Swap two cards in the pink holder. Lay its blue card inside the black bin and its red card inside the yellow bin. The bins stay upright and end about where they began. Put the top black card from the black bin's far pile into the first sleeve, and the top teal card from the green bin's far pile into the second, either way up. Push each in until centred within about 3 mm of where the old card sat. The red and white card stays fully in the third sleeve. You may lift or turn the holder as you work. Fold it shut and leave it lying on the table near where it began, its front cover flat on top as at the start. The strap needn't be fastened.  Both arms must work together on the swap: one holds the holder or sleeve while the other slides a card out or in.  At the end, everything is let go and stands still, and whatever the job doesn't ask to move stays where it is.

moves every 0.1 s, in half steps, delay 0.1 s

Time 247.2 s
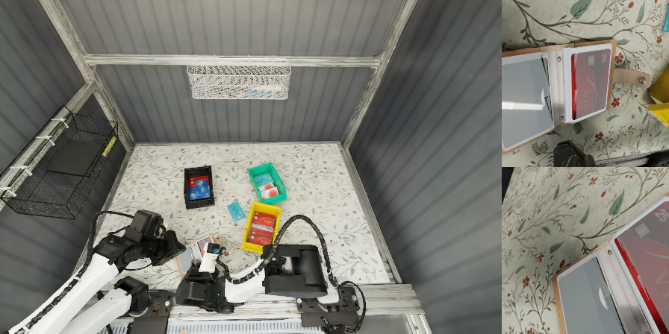C551 R444706310450550570576564509000 L437695316549583526574445539007

R587480523 L508502502
R561478521504504504500 L508504502
R545488525504504504500 L510510505
R537496522 L508514502
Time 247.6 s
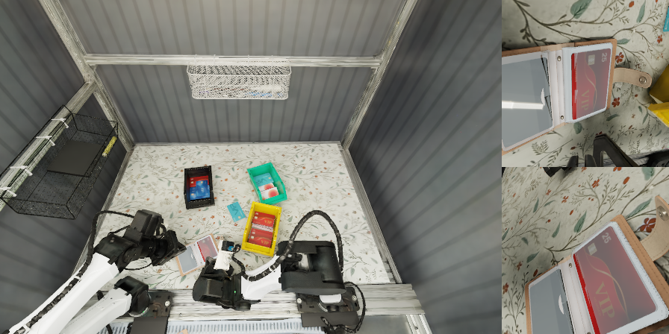C551 R455705312452551571578562508000 L437695317549583525574444539007

R541500522 L508518502
R531496518 L506518498
R516496509500498506500 L506518498
R506498504500498508500 L506518500
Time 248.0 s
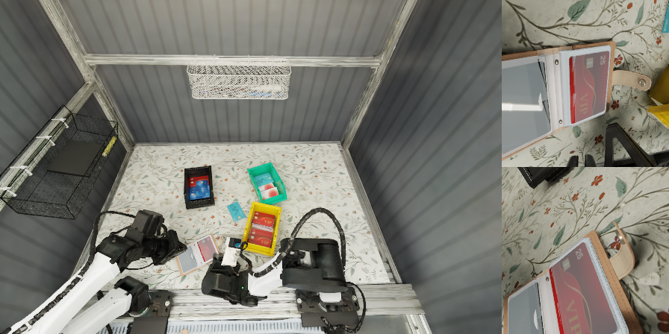C551 R461708316453551572579561508000 L438696317550583526574444538007

R506502502500498506500 L506520498
R508510504 L506520498
R510514503 L506516498
R510514501 L506518500
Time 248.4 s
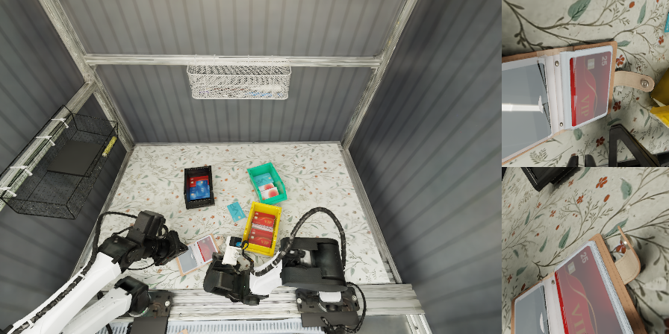C551 R460707316451549572576565508000 L438698317550583526574444537007

R512512499 L506522500
R512510499 L506524500
R512510499 L504520500
R514510499 L502514500
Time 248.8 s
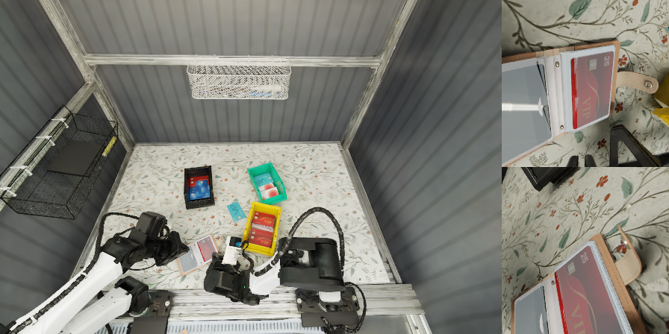C551 R460708317450548572575565508000 L439699317550583525574444537007

R512510501 L502510500
R506506500 L500510498
L500512498
L500512498
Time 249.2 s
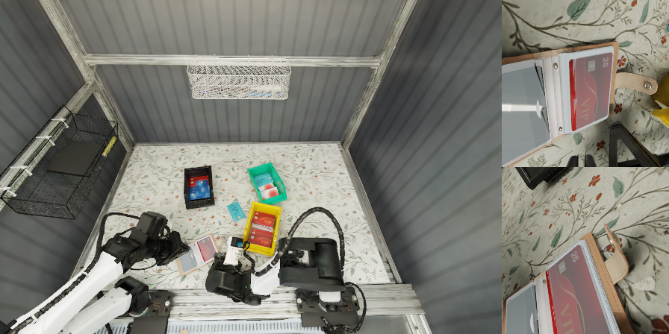C551 R462709317451549572577564508000 L439700318551582525573443537007

L500510498
L500504500
hold
hold
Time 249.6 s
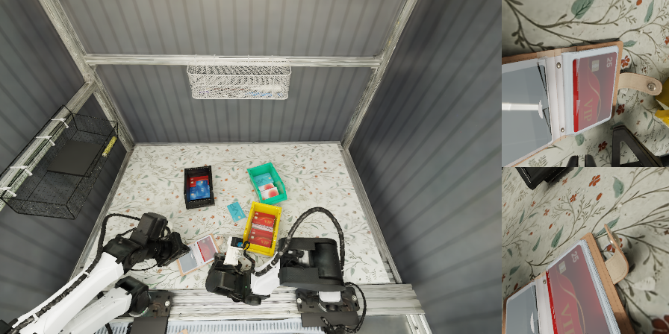C551 R462709317451549572576564508000 L439701317551582525573443538007

R502508502 L504518502
R504516506 L510534505
R504520506 L516546507
R502518504 L517544511
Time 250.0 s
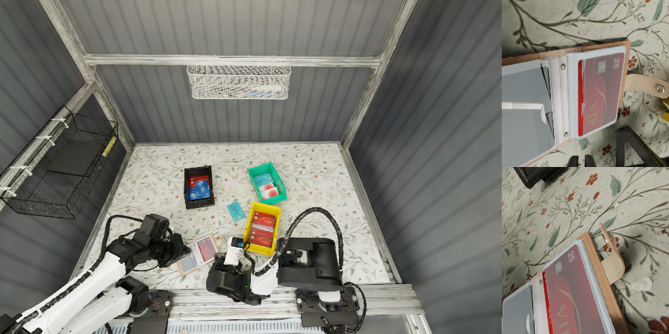C551 R462711317451550572577563508000 L440705317550583523574445539007

R498508500 L515524517506498496500
R498502500 L515516521508498496500
R498502500 L515512521508498496500
R500504500 L513516517506498498500
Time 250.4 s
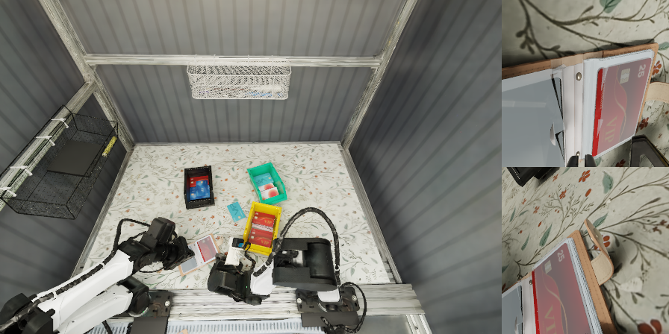C551 R462713317451550572577563508000 L442711317550584522574446540007

R500506500 L509510515506498498500
R502506500 L509506513
R502508500 L509506513
R504510500 L509504511
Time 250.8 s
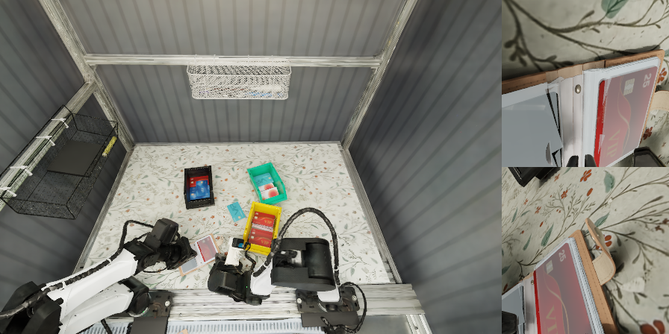C551 R462713317451549572576565508000 L443714318550584523574445539007

R504510500 L507508510
R506510500 L508510508
R506510500 L508508508
R506510500 L506504506
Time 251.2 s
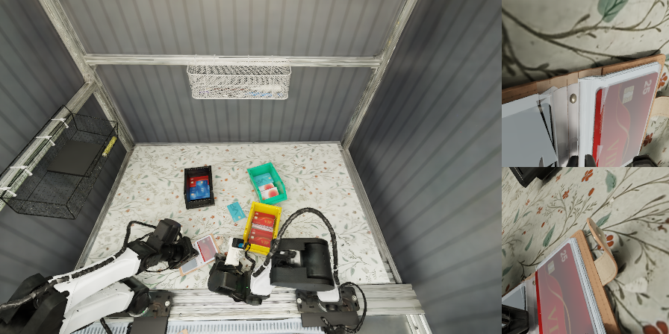C551 R462713317450548572575565508000 L444716319550584523574445539007

R506510498 L504498506
R506508498 L502498504
R506508498
R506508498
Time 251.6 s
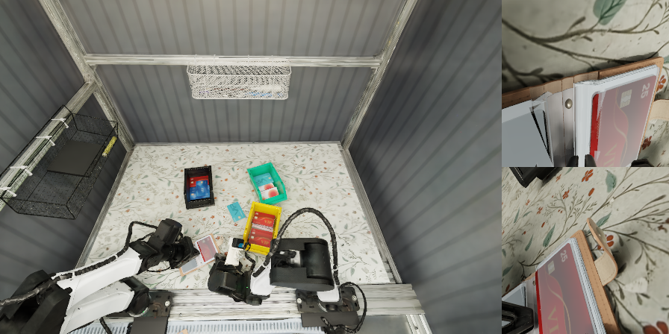C551 R462713318450548572575565508000 L445716320550583524573445539007

R506508500
R506508500
R506508498
R506508498
R506508500
R506508500
R506508500
R506506500
R504506500
R504506500
R504506500
R504506500
R504506500
R504506500
R504506498 L502500500
R504504500 L504502502
R504506500 L506502504
R504506500 L506504506
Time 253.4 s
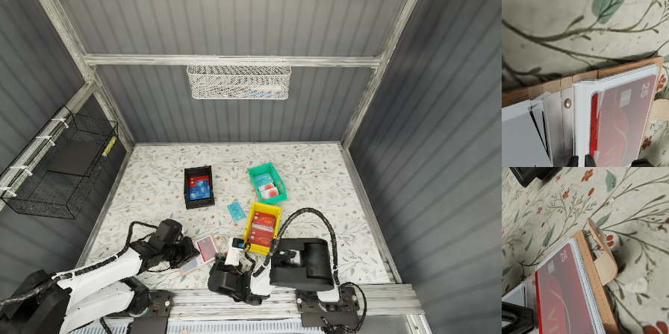C551 R462713318450548572575565508000 L445716320550583524574445539007

R504506500 L506504506
R504504498 L508504506
R504506500 L508504506
R504506500 L506504508
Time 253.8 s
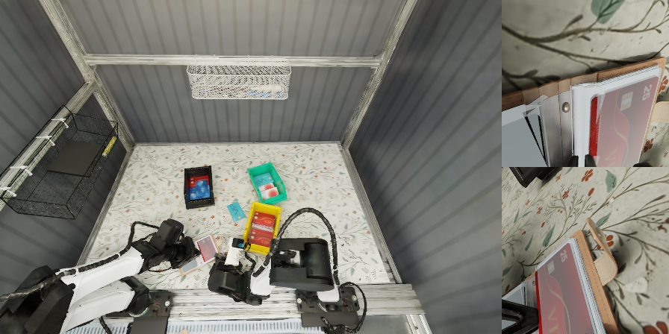C551 R462713318450548572575566508000 L446717320550583524574445539007

R504506498 L504506508
R504504498 L506508508
R504504500 L506504508
R504506500 L507502510
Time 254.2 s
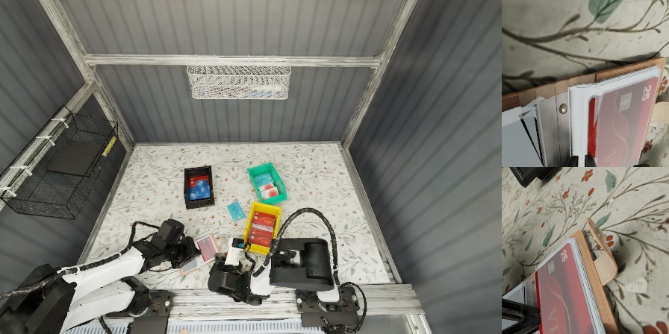C551 R462713318450548572575566508000 L446717320550583524574445539007

R504504498 L505502510
R504504498 L505502510
R504504500 L506500508
R504506498 L506502508
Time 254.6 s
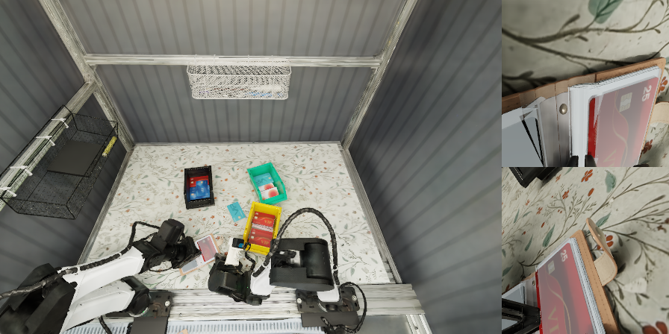C551 R462713318450548572575566508000 L446717320550583524574445539007

R504504498 L505502510
R504506498 L506502508
R504504498 L506500508
R504504498 L506502508
R504504498 L506502508
R504504498 L500506506500500502500
R504504498 L492508502500500504500
R504506500 L486512499498500508500
R504504498 L480516495495500510500
R504504498 L474522491493500514500
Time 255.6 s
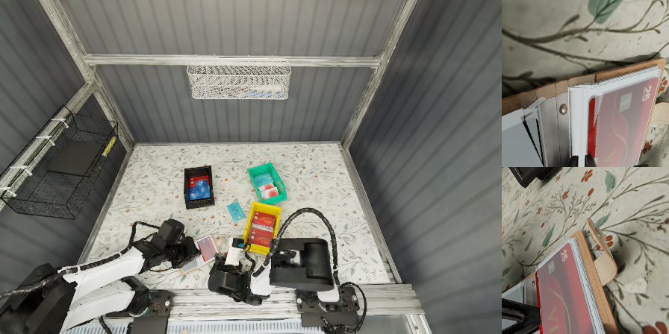C551 R462713318450548572575566508000 L446717320550583524574445539007

R504504498 L469524486491500518500
R504506498 L463528484491500520500
R504504498 L457530482489498523500
R504504500 L451534479487496525500
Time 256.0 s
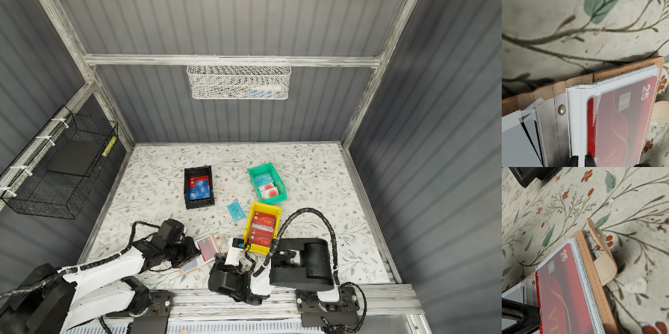C551 R462713318450548572575566508000 L446717320550583524575445536007

R504506500 L445538475484496529500
R504504498 L445536475484494529500
R504504498 L445536473484494527500
R504506498 L447534473484494527500
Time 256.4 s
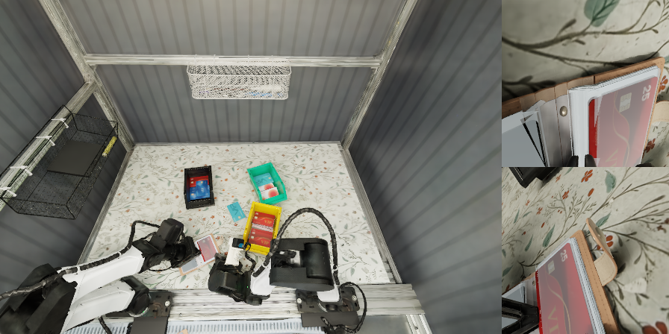C551 R462713318450548572575566508000 L445717320549584524576445536007

R504504500 L448534471482494527500
R504504498 L446534471482494527500
R504504498 L448534469482494527500
R504504498 L448534469482494527500
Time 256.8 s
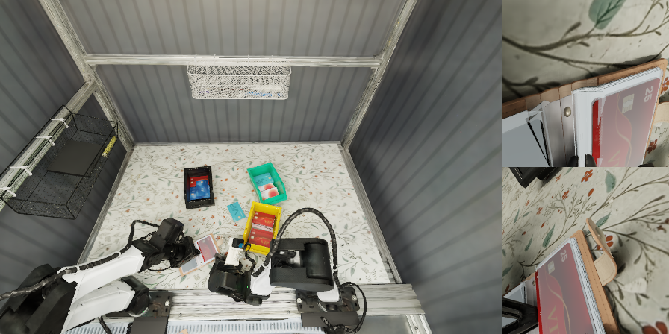C551 R462713318450548572575566508000 L445717320549584523576446536007

R504506498 L450532469483494525500
R504506498 L452532469483496525500
R504504498 L452530469483496525500
R504504500 L454522469483496523500
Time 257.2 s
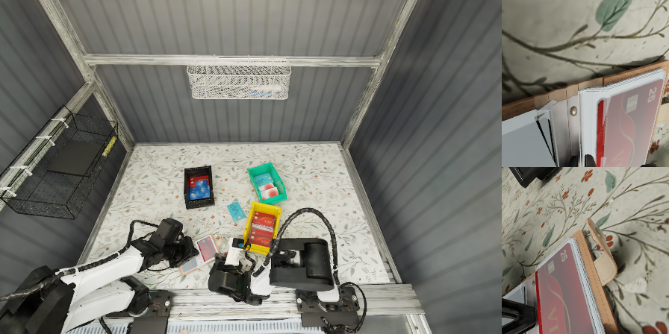C551 R462713318450548572575566508000 L444717320548585523577447537007

R504504498 L456516469483496523500
R504506498 L460504472485496519500
R504506498 L469494476487496515500
R504506498 L479478483492498506500
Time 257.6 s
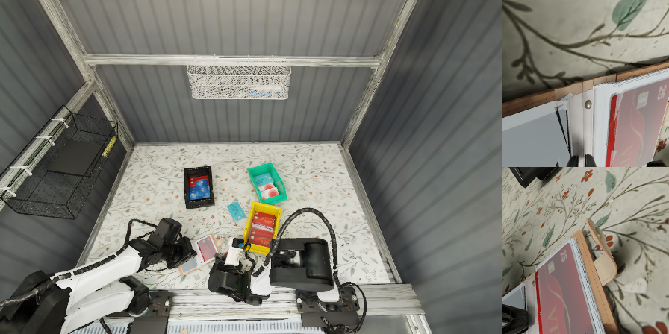C551 R462713318450548572575566508000 L441716319544587522578451539007

R504504498 L492462494496498498500
R504504498 L498464500
R504504500 L504472504
R504506498 L504486502
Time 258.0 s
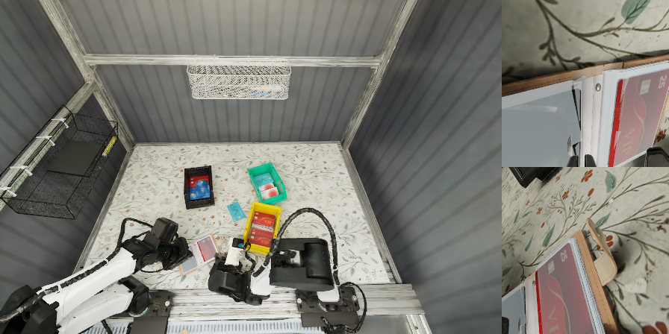C551 R462713318450548572575566508000 L439713317543588522578452541007

R504506498 L502490502
R504504498 L504488504
R504504498 L504488504
R504506498 L506488504
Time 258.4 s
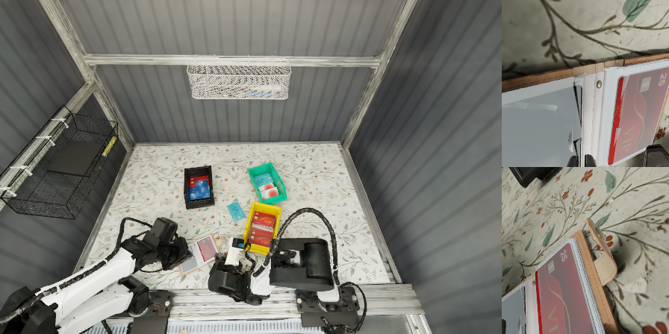C551 R462713318450548572575566508000 L439713317543588521578453541007

R504506498 L504494502
R504504498
R504506498
R504504498
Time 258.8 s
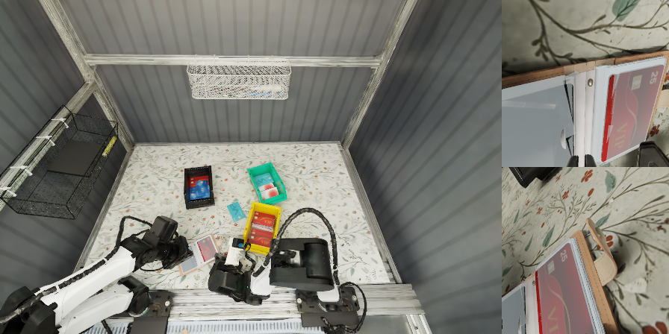C551 R462713318450548572575566508000 L440712317544588520578452541007

R504504498
R504504498
R504506498 L508502506502500496500
R504506498 L515506511504500492500
R504504500 L521508513507500488500
R504504500 L525510513509500486500
R504504498 L518512507507500488500
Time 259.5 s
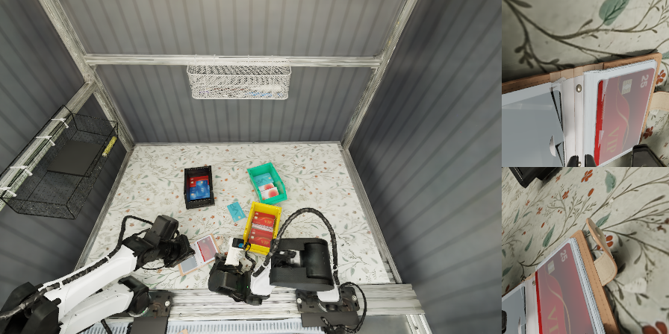C551 R462713318450548572575566508000 L442712319546586522577449539007

R504504498 L516514505502498492500
R504504498 L516516503502498494500
R504506500 L512516501
R504506498 L508518498
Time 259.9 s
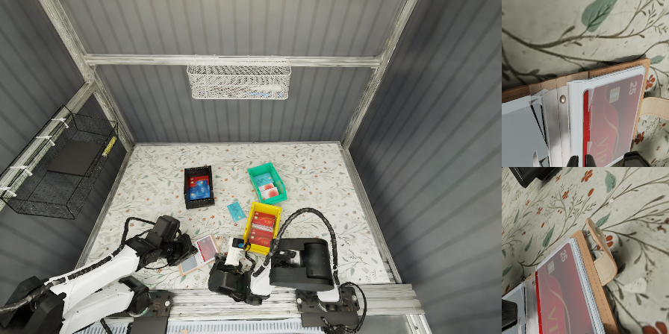C551 R462713318450548572575566508000 L444713321549584524575446538007

R504504498 L508518500
R504504498 L508520498
R504504498 L506522498
R504506498 L502518498
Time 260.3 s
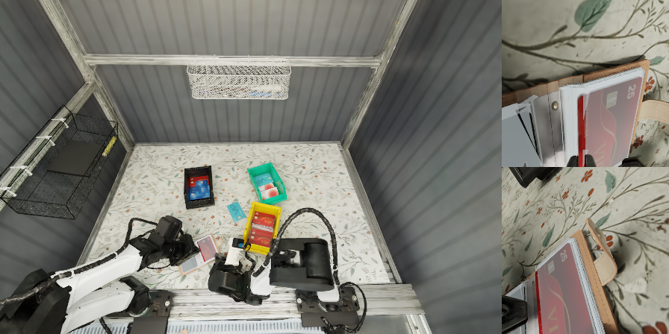C551 R462713318450548572575566508000 L445714321550583524574445538007

R504506498 L500514496
R504504498 L498512496
R504504498 L498512494
R504504498 L496512494
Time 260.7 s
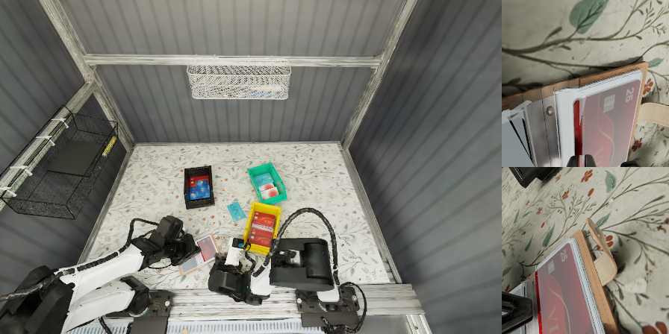C551 R462713318450548572575566508000 L446715322551583524574444538007

R504506498 L496514492
R504506498 L496512494
R502504498 L498506498
R504504498
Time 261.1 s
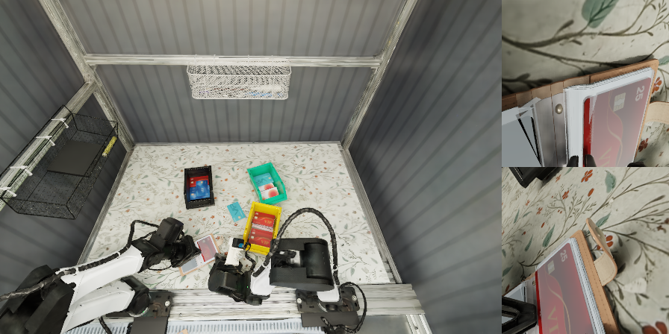C551 R462713318450548572575566508000 L446716321550583524574445539007

R504504498
R504506498
R504504500
R504504498
R504504498 L500504498
R504504498 L502506500
R504506498 L504506500
